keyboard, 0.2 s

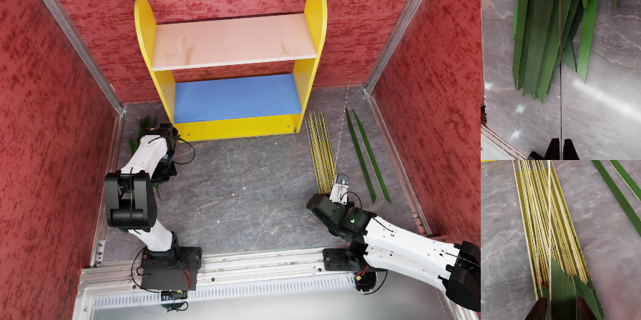R 298 888 343, 22 63 75, 97 -7 -23, 21. L -320 878 396, -39 91 -16, 84 42 36, 2. Camera 968, -2 88 48, 100 2 0

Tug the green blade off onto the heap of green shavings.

R> d7 f4 s1 k5 q1 j1 x21 L> a16 f6 w1 k1 e2 x2
